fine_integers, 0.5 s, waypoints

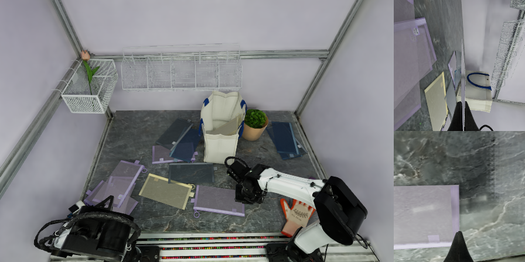R 199 -149 44, 6 -6 -100, -17 -98 5, 0. L 182 398 122, 94 -23 -24, 22 -10 97, 2. Camera -109 70 900, 63 -2 -78, -2 -100 0
19892,-14933,4351,30714,-2661,931,0,18216,39799,12192,15345,11594,9596,229

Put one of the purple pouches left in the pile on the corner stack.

19891,-14921,4350,30721,-2656,929,0,13413,43484,10747,14680,14590,10271,0
